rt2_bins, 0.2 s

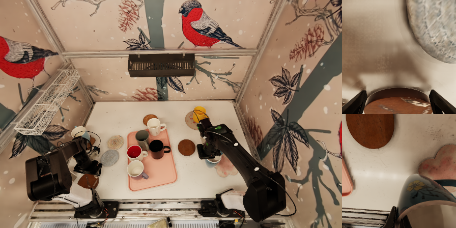R 209 -234 138, 6 1 -100, 8 -100 -1, 6. L 173 388 16, -18 2 -98, -16 -99 1, 84. Camera -127 -65 877, 65 1 -76, -1 -100 -1

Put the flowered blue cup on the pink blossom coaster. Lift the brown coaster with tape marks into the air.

0 135 108 126 128 128 108 255 128 128 128 128 128 128 25
